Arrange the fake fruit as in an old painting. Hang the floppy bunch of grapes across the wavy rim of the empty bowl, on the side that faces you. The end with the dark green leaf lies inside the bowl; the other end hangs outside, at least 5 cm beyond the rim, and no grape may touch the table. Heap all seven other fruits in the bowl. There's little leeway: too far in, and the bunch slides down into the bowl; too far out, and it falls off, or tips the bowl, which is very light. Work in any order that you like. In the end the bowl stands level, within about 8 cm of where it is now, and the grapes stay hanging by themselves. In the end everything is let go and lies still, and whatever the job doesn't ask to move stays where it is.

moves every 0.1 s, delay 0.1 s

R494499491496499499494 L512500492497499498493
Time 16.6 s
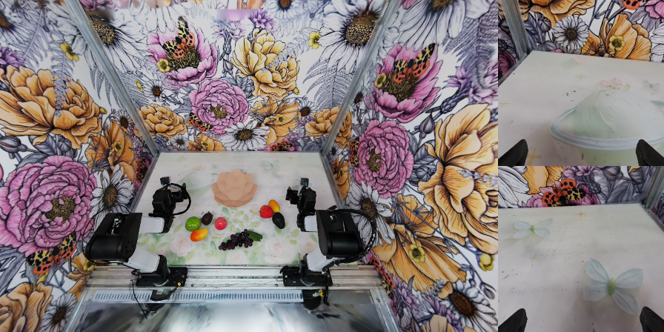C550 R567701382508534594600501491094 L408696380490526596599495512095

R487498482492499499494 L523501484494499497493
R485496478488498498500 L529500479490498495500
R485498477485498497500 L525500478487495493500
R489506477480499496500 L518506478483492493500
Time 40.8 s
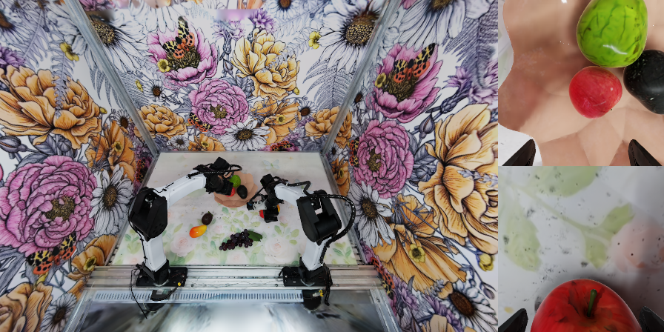C550 R524720350481598500494499600093 L467699369512595527597495474081

R500507500 L472464447503521502500
R501507499 L473467449503521501500
R501505499 L478474458503518499500
R501503499 L482482463503516499500
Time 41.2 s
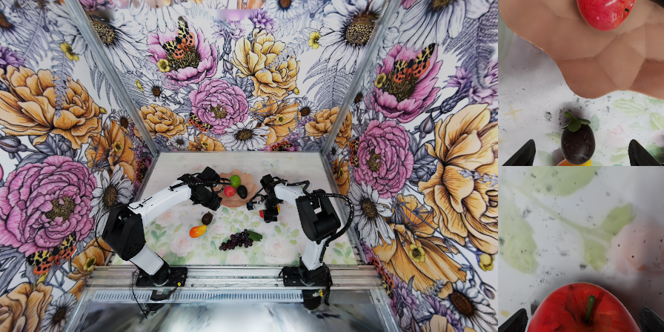C550 R524721350481598499494500600093 L455696349509598519591500458081

L490488478505512497500
L497493490507508495500
L504488502508505493500
L508482510510504492500
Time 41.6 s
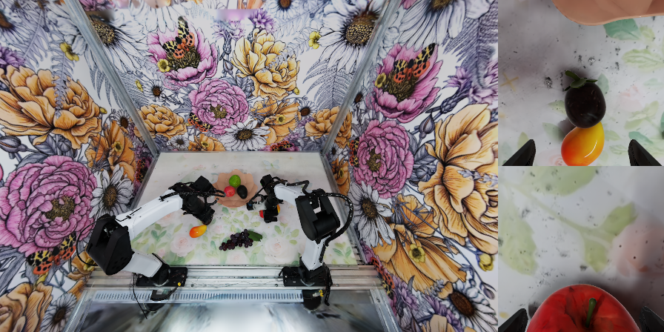C550 R524721350481598499494500600093 L449701339505599512587501450081

L512476516512503491500
L511476516512502491500
L511476515511502491500
L511476514511502491500
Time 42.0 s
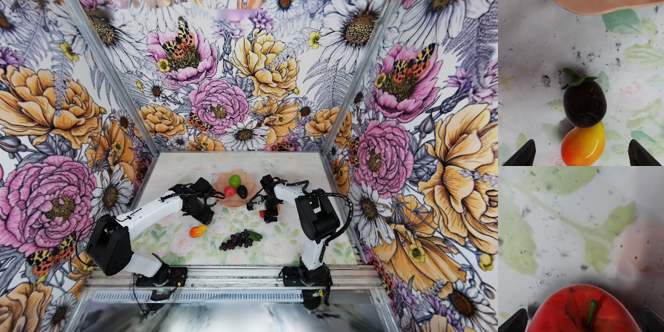C550 R524722350481598499494500600093 L449700340507599514586501449081

L509479513509501492500
L507485510507501495500
L505491508504500497500
L504494506
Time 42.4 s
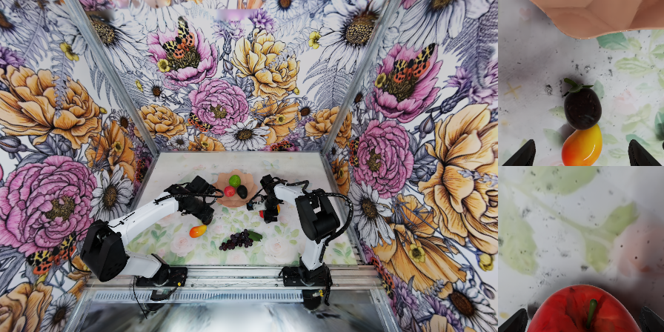C550 R524722350481598499494500600093 L451696342513597521586500448081

L503494504
L501496502
hold
hold
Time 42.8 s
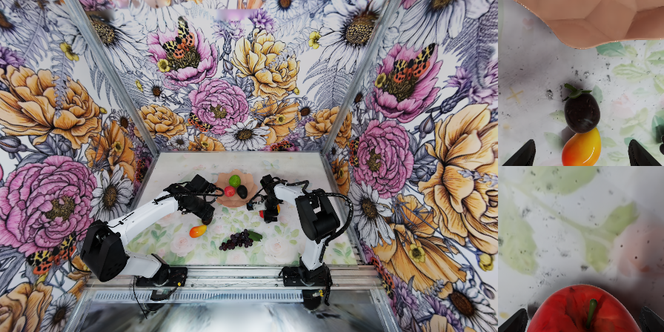C550 R524722350481598499494500600093 L452695343514597522585499448081

hold
R500500500500499500460
R500500500500500500460
R500499500500500500460
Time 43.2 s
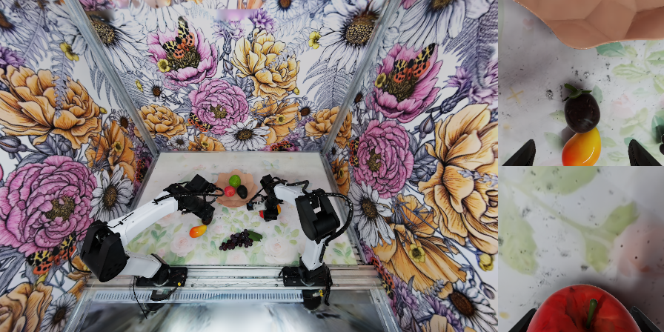C550 R524722350482598499493500600065 L452695343514596522585499448081

R500500500500500500460
R500500500500500500460
R500500500500500500460
R500482500
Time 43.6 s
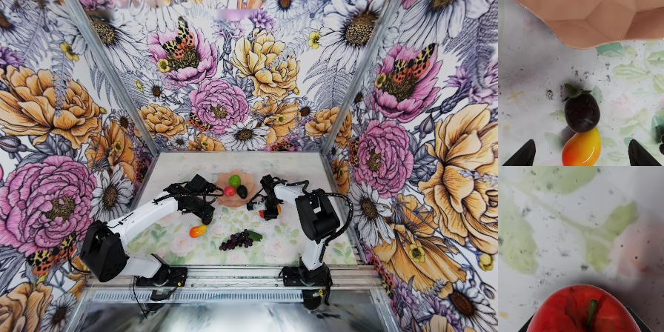C550 R524722350482598499493500600064 L452695343514596522585499448081

R500465500
R497441505503498501490
R494421512507496502490
R484425529512491504490
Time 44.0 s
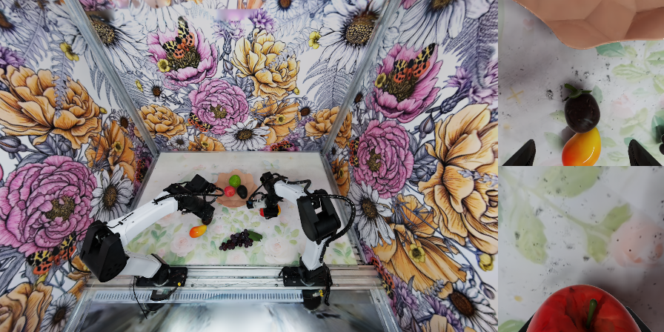C550 R524711352481598499492500600064 L452695343514596522585499448081

R476440541514488503490
R470467551514485502490
R466488559514485501490
R463498561515484500490
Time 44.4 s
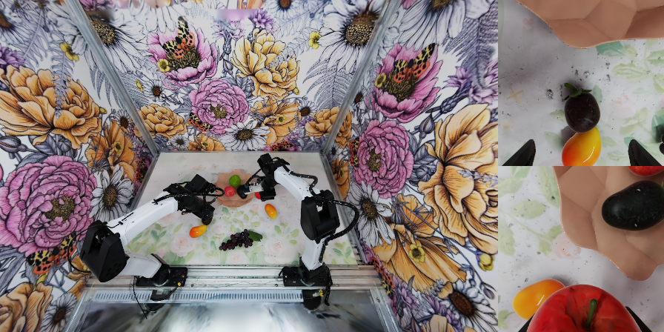C550 R516697368477597511482485597064 L451695343514597522585499448081

R461496565518484501490
R462493565519486502490
R464493562518488502490
R470502550513493501490
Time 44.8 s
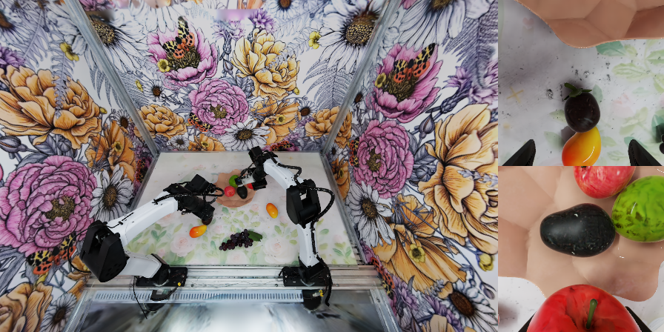C550 R507700387475595518469474591064 L451695343514597522585499448081

R475509539509496501490
R482513526506497501490
R486511519506498501490
R489504514506499502490
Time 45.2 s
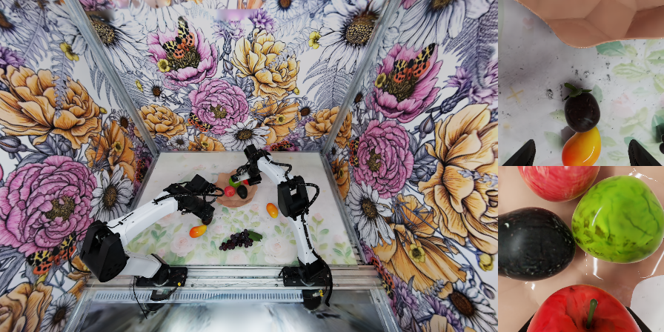C550 R503708394475595519465473590064 L451695343514597522585499448081

R490499513507499502490
R491496511506499502490
R492497508505499501490
R493497506504499501490
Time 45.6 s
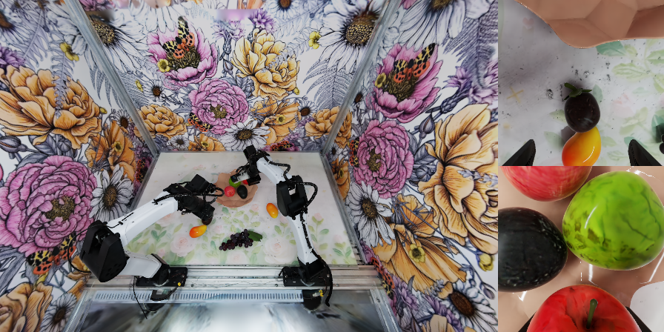C550 R502709396474594521465470589064 L451695343514597522585499448081

R493497506504500501490
R493497506504500501490
R493498505504500501490
R494498504503499501490
R497499503
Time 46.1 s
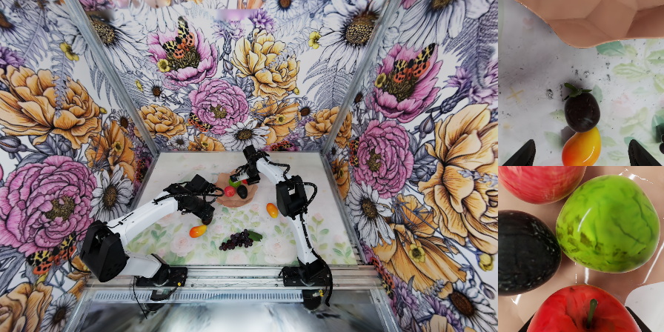C550 R500709397473593524465468588064 L451695343514597522585499448081

R499498502
R500499502
hold
hold
